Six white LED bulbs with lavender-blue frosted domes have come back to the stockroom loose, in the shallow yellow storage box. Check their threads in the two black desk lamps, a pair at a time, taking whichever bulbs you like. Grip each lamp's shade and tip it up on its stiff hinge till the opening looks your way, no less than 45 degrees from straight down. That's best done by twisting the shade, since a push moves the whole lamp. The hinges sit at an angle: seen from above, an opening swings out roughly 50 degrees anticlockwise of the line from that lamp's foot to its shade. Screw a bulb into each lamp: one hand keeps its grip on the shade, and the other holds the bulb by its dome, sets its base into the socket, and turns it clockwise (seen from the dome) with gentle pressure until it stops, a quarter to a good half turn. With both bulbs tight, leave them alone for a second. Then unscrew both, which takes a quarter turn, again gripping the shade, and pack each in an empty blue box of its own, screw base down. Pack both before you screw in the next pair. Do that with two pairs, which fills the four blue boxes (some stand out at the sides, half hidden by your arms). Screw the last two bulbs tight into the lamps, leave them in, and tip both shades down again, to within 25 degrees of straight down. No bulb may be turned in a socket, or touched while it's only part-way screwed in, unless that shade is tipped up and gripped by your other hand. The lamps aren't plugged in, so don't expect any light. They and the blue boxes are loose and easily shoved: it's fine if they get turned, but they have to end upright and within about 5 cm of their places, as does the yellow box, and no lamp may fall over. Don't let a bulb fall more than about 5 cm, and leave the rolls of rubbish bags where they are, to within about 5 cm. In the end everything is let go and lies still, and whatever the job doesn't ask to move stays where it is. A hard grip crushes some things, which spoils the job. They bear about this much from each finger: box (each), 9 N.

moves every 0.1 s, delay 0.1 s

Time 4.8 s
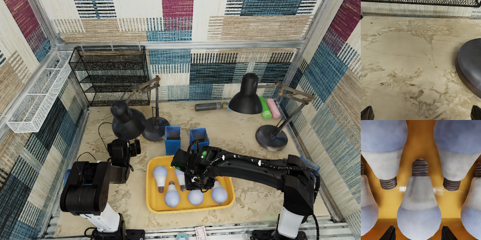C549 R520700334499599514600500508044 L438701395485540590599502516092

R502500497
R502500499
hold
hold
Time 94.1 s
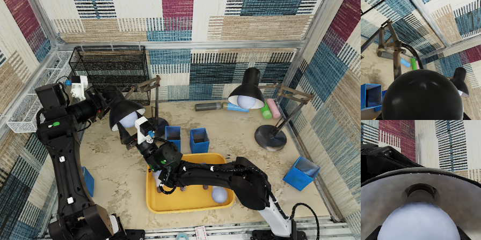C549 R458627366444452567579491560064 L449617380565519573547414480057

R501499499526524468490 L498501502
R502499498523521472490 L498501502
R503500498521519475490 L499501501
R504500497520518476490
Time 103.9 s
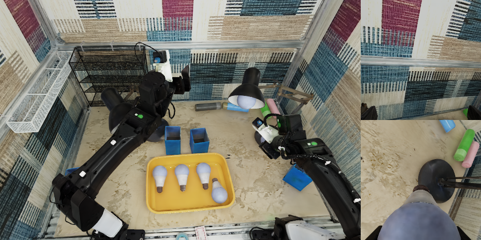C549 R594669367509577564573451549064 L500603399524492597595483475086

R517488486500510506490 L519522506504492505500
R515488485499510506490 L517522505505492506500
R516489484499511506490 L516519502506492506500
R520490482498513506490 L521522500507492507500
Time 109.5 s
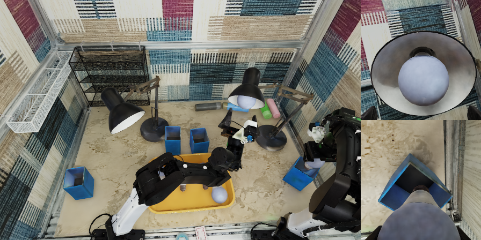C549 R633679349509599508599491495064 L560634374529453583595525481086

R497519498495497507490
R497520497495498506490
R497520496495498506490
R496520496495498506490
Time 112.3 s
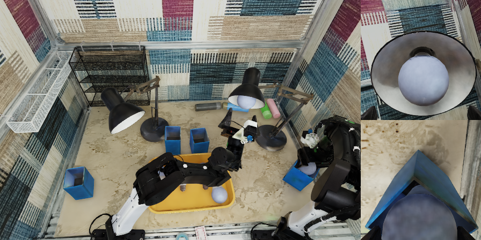C549 R632690349500600500600500498071 L560634374529453583595525481086

R494449505513502491500
R488445518518504493500
R481445529520506496500
R476448538523507501500
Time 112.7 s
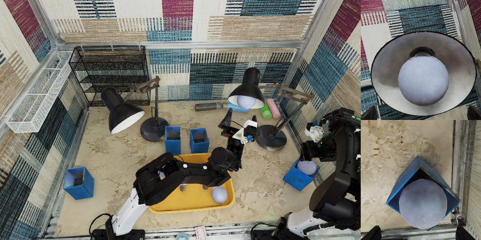C549 R629675352507598516600493497071 L560634374529453583595525481086

R473449541525509504500
R470447540526509507500
R469444542527509508500
R468441542528509510509
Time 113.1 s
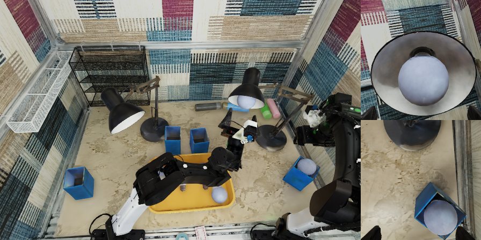C549 R620661364504593536600499492071 L560634374529453583595525481086

R468439542529508512509
R467438540528507514505
R466437540528506515500
R464436539527505517500
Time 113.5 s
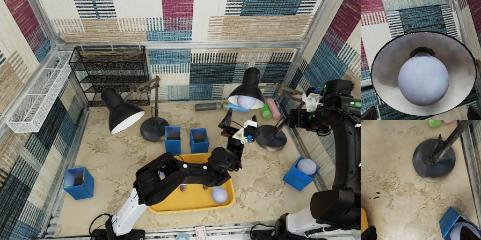C549 R611648372497584554599511488079 L560634374529453583595525481086

R463437539526504518500
R463437538525503520500
R462437537524502521500
R458439534522500522500
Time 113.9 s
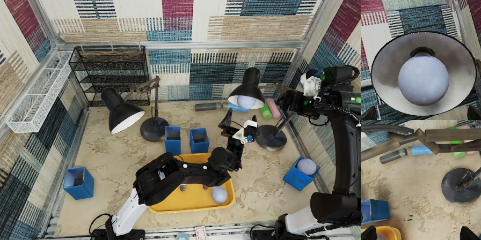C549 R597630382483567572594532492079 L560634374529453583595525481086

R453441532520498523500
R458453527516497519500
R468464522512497515500
R478473518509498511500
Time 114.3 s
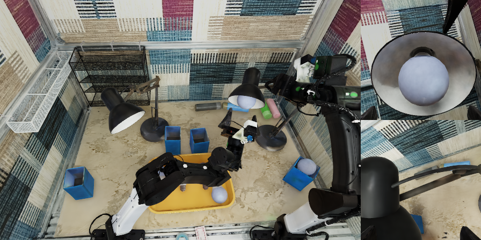C549 R584620389469555578587549500079 L560634374529453583595525481086

R483476515508499509500
R484477513509499507500
R488478511509499505500
R490479511509499504500
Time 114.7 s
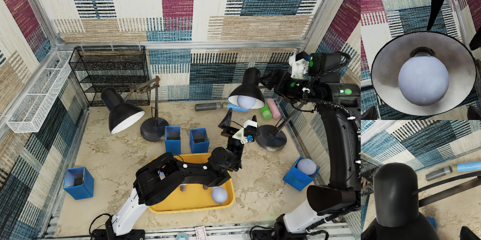C549 R579618391464552578584555501079 L560634374529453583595525481086

R491481512508499504500
R489481513508499504500
R488481513508499504500
R490481511508499503500
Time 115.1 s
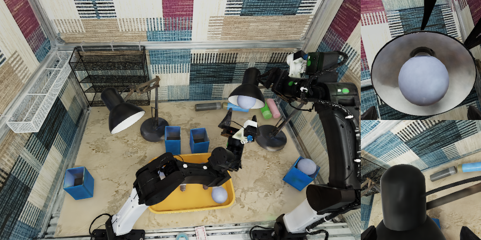C549 R577618392462551577582557503079 L560634374529453583595525481086

R493481510508500503500
R495481509508500502500
R496481508508500502500
R496482508508500502500
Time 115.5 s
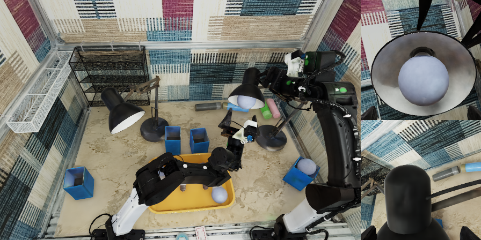C549 R576618393461551577582557503079 L560634374529453583595525481086

R496482508508500502500
R497482508508500502500
R498484507507500501500
R499488505505500501500
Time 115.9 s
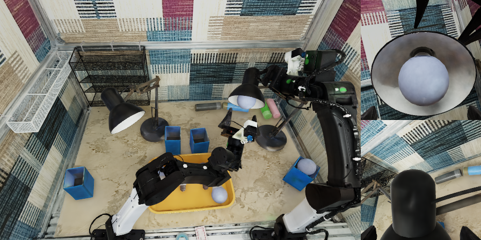C549 R575615394461547579581558506079 L560634374529453583595525481086

R499494503503500500500
R499499502
hold
R501502500
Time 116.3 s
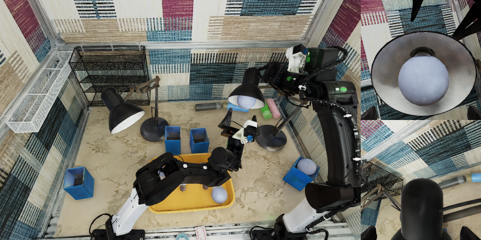C549 R575613395460544581581558508079 L560634374529453583595525481086

R501503500
R501503500
R501503500
R501503500
R501503500
R501503500
R501502500
R501502500
R501502500
R501502499
R501502499
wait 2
R495507510
R490513521
R487517529
R487518533501501501500
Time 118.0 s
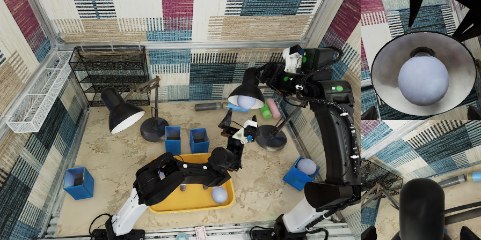C549 R572617398460546579581558508079 L560634374529453583595525481086

R490512530502502501500
R491504524504502501500
R495496517505502501500
R497494510504502502500
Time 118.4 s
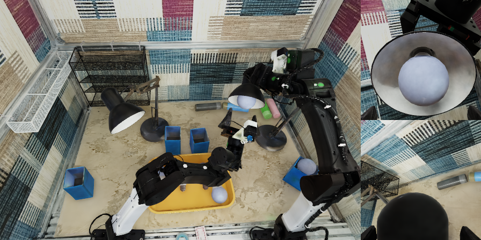C549 R569622405460547579581558506079 L560634374529453583595525481086

R499494506503502502500 L503494509501500500500
R499495505503501501500 L506488516
R499495504 L508488517502500501500
R498496504 L509490518
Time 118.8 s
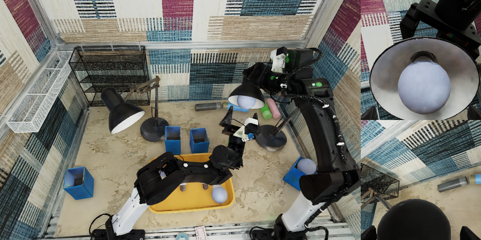C549 R569622406461546580581558506079 L560631377526451583596522483086

R499497503 L510495515502500504500
R499498503 L512497513501501504500
L512498511501501504500
L509498508501501504500
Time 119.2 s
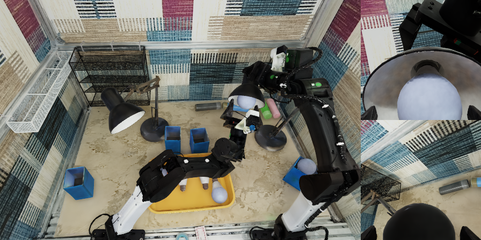C549 R569620407461544581581558507079 L562628382525450583596523484086

R500501500499500500460 L508498507501502503500
R500501500499500500460 L508498507501502503500
R500500500500500500479 L508497508501501503500
R500500499500500500482 L508497509501501503500
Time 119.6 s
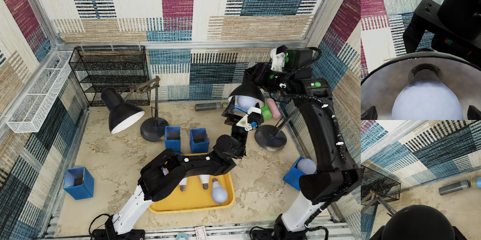C549 R569621407461545581581558507059 L563627384525450583596523485086

R500500500500500500482 L507499507501501503500
R500500500500500500482 L506501504501502503500
L505503502501502503500
L505502502501502503500
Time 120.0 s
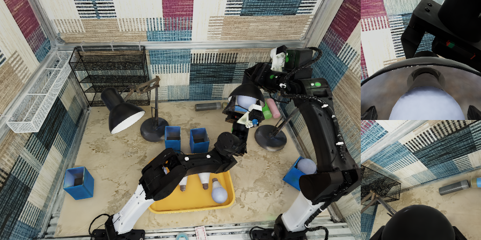C549 R569621407461545581581558507059 L563626385525449583596523485086

L505503502501502503500
L504503502501501503500
L503502501
L502501501
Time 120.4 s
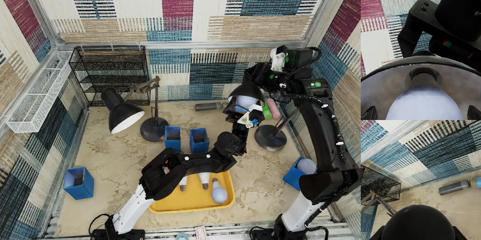C549 R569621407461545581581558507059 L564627385527450582595525484086

L501500500
hold
L500499500500500500491
L500499500500500500491
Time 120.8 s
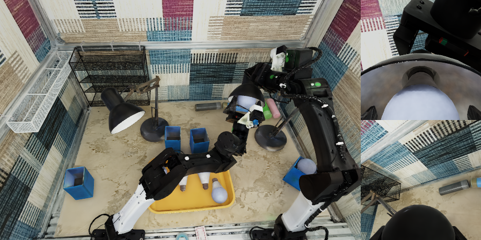C549 R569621407461545581581558507059 L565627385528450582595526483082

L500499500500500500482
L499499500500500500482
L499499500500500500484
L500499500500500500490
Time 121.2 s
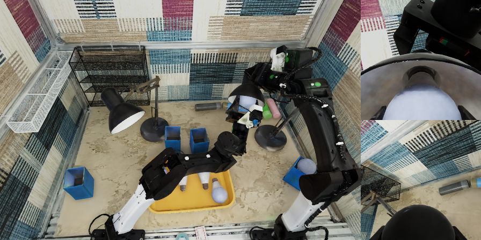C549 R569621407461545581581558507059 L565627385528450582595526484065

L500499500497504493491
L500499500495509485491
L500499500491517473490
L500499500488523463490
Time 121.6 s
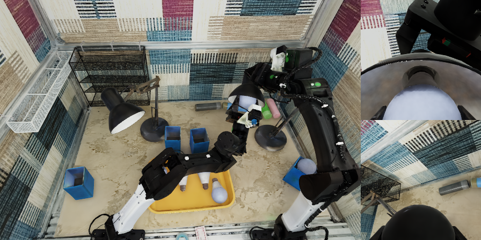C549 R569621407461545581581558507059 L564627385528450582596516477065

L500499499485528455490
L500499499483531451490
L501499499483532449490
L501499499483532448490
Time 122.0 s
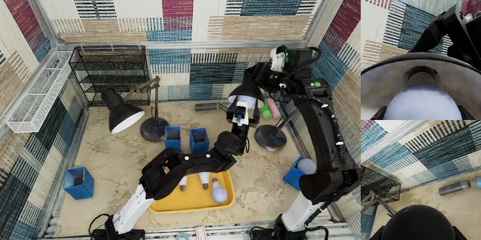C549 R569621407461544581581558507059 L563626386527449582584471455065

L501499499484530452490
L501499499485528455490
L501500498487525461490
L501500496489522466490
